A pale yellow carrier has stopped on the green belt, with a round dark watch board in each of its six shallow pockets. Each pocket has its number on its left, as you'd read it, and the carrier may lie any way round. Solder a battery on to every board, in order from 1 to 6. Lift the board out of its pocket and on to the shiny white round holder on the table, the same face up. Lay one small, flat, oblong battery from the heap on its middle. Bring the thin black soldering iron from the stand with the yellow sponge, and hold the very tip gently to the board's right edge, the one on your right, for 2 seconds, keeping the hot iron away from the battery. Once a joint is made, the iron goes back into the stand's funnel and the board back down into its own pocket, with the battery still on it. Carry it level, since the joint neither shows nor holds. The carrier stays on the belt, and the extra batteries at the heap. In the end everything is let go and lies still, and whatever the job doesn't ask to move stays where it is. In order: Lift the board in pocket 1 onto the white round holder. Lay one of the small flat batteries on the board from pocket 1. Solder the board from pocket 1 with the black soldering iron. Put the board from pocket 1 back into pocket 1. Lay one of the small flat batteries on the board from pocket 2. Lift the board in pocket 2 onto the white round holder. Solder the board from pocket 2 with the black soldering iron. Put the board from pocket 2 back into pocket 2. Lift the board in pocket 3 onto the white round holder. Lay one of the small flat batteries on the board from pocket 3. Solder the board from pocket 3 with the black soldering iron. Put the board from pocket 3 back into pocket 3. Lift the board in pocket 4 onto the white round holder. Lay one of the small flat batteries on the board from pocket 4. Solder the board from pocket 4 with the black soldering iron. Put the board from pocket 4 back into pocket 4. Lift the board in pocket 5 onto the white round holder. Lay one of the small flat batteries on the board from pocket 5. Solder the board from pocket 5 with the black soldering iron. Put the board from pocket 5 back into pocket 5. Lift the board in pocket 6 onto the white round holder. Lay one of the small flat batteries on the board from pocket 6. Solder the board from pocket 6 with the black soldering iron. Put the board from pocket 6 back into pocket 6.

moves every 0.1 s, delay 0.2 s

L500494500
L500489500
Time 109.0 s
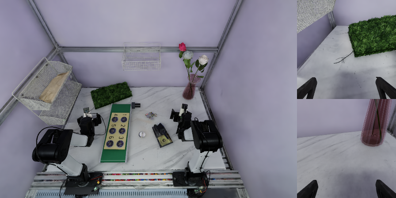C551 R558705392502531595599510495093 L395704381466533588594513531094

L506483500498502500500
L511478502497504500500
R499495500 L525482503492508499500
R498491500 L535489502486511499500
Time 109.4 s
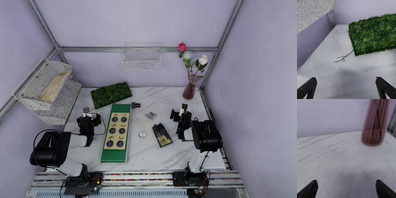C551 R558705392502531595599510495093 L396702380466535587594514531094

R490489498496497498500 L543498499480513498500
R483486497493494497500 L545503495477514499500
R470487495488490495500 L545506493475514498500
R462490493483488493500 L545507491474514498500
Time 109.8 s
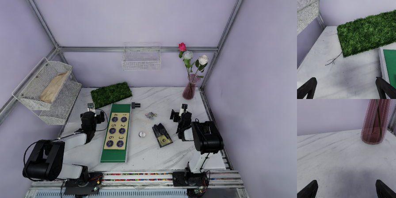C551 R558705391501534594599509495093 L407696382477544587597516518094

R458497490479486492500 L544505490474514498463
R458503486476486491500 L545505489474514498463
R460509484474486490500 L545509488473514499480
R461512481473486490500 L545512486473514499500
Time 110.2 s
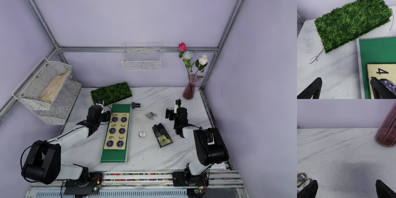C551 R545700391491545589600505507093 L422694382491561578599517498068

R461511480474486490460 L544510486473514499500
R462511480474486490460 L543507486473514499500
R462514479473486490478 L543504487474514499500
R465516479474487489500 L541504485475513499500
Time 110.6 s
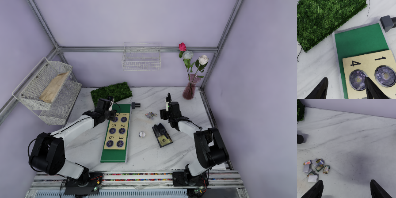C551 R532700388484564575598500522065 L437695381503578563597514479058

R476515480479490492500 L529506484480510499500
R480513481481491493500 L523507483482509500500
R483510483483492494500 L519506485484508500500
R481506487486492495500 L520502490486508500500
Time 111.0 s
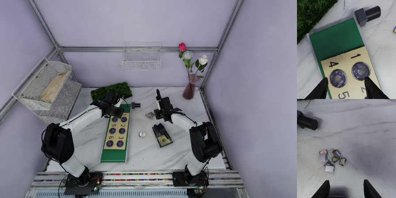C551 R521702385481580558594498533054 L449694380511588546593507464058

R483507489489493496500 L516505492490506500500
R487509490491494497500 L511508491492505501500
R490511492492496497500 L507510492493504501500
R491509494493496498500 L506509495494503501500
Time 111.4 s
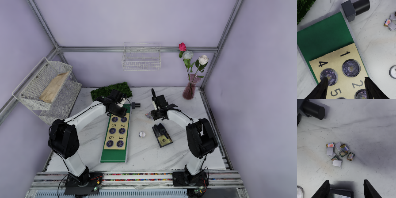C551 R516704382482587547592498539054 L454695378514593535591502459058

R491506496495496499500 L506507497496503500500
R491504497496496499500 L505506498498502500500
R491505498497497499500 L504506498
R491505498497497500500 L504508499
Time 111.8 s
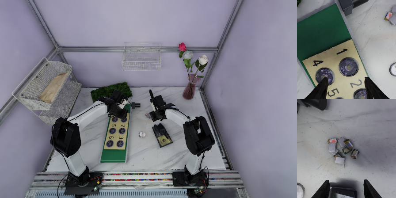C551 R514707381483590541591498542054 L455698377514594531590501457058

R492503498498497500500 L503508499
R494500499 L503508498
R495499500 L503508497
R495499500 L502508497
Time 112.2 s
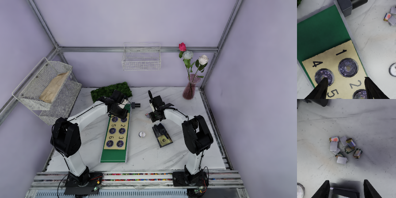C551 R513709380483591539590498543054 L455698377514594531590501457058

R495499500 L502508497
R495499500 L502507498
R497499499 L502506498
L502504499
L501502499
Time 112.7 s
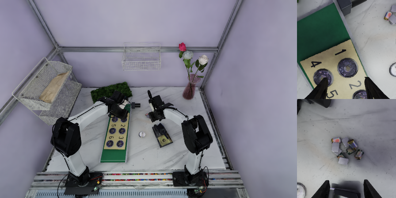C551 R512709380482591538590499544054 L456700377514594530590501457058

hold
hold
hold
hold
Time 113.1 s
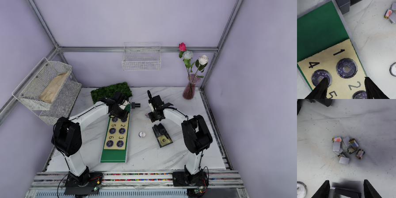C551 R512709380482591538589499545054 L456700376514594530590500456058

R500494501
R500488501
R500484502500498500500
R501483502500495499500
R503491503499488498500
R505498505498482497500
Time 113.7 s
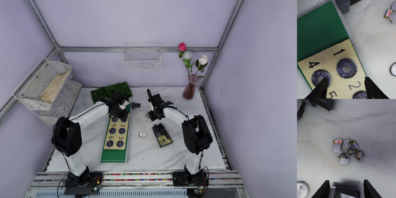C551 R511706381482591538589499546054 L456700376514594530590500456058

R506506507497477497500
R507511508496475496500
R506512507496473496500
R504510506496471496500
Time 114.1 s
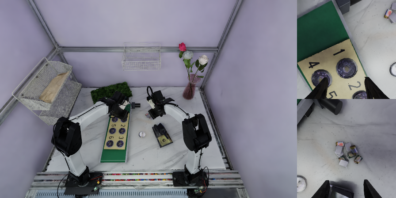C551 R512704384478591534580498560054 L456700376514594530590500456058

R503509505497470497479
R504510504496470497479
R505511503496470497489
R505511503495470496500
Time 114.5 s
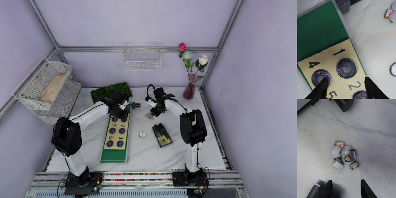C551 R513707388473593525562497579039 L456700376514594530590500456058

R505512501495470496500 L499505500
R505512500495470496500 L499510500
R506512498494472497500 L499518500
R507512497494474497500 L500520502
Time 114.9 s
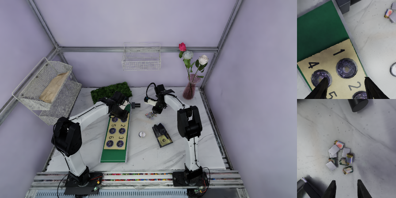C551 R513709393471594516537496593033 L456701376514595529590500456058

R507510494494481498500 L500517504
R506513491494487499500 L501513505
R505514489494491499500 L501508505
R504516491495494500500 L500506505
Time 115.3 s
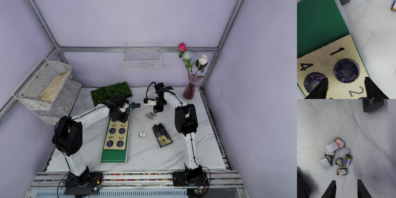C551 R514712396472596508515496599033 L456707375513595528590500456058

R504515493496496500500 L500506504
R503514495496497501500 L500507503
R504514494496499501500 L499508502
R504517494496500501500 L499509502
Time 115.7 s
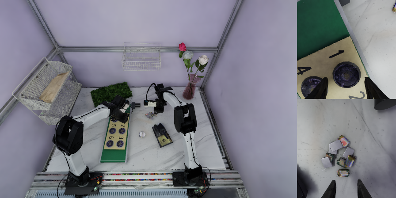C551 R514714395472596505508497600033 L456709376514594530590500456058

R504516494496500501500 L499509502
R504515493496500501500 L499506502
R504513493496500500500 L499504502
R504512492495501500500 L499502502
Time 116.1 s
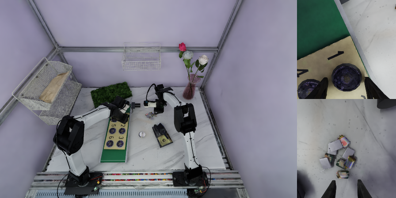C551 R514716395472596505507497600033 L456711376514594530590500456058

R504512492495501500500 L499502502
R504511492495501500500 L499502502
R504511492495501500500 L499502501
R503509493496501500500 L499502501
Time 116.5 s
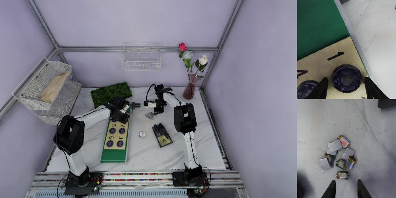C551 R514717395472596504506497600033 L456711376514594530590500456058

R503507494497501501500
R501503497
hold
R499497502
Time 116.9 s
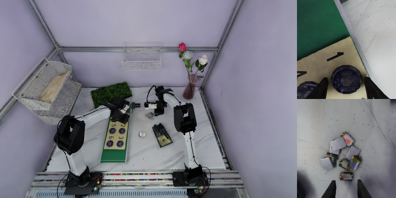C551 R515719393472596501507501600033 L456712376514594530590500456058

R499497502
R499497502
R499498502
R499498502
R499498501
R500498501
R500498501
R500498500
R500498500
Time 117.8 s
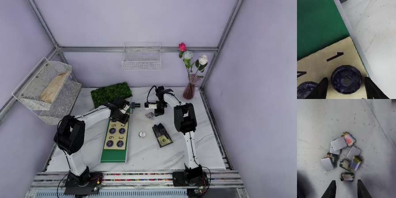C551 R515720393471596501507501600033 L456712376514595529590500456058

R500498500 L500501500
L500501500500501500478
L500501500499501500478
L500501500499501500488
L499500500499500500494
L499500500499500500494
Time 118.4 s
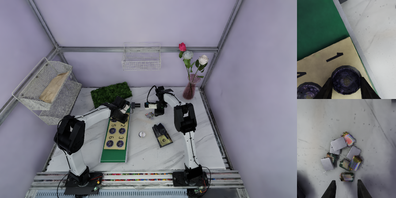C551 R515720393471596501507501600033 L456712376514594530589500455043

L500501500499500500494
L500500500499500500504
L499500500
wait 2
L500494500
L500488500
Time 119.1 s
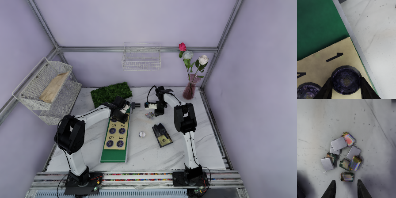C551 R515720393471596501507501600033 L456712376515595529589500455043

L502477498
L504466497501501500500
L513469489502504500500
L520474481502507500500
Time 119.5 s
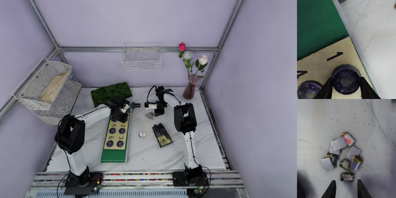C551 R515720393471596501507501600033 L456710376514595527589500455043

L529483471502511500500
L534485468503512499500
L534487468504512499500
L532491467503512499500
